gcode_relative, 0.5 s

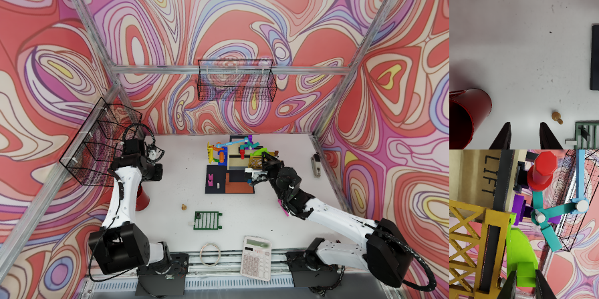R 352 -120 272, 97 22 -7, 2 21 98, 17. L 309 348 201, 40 -5 -91, -1 -100 5, 27. Camera -123 65 890, 64 -2 -77, -2 -100 1

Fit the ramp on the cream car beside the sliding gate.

T1 G91 G1 X-1.1 Y-3.0 Z-10.0 A9.3 B-1.0 C-1.3 S14.7
T2 G91 G1 X0.0 Y0.0 Z0.0 A0.0 B0.0 C0.0 S27.6
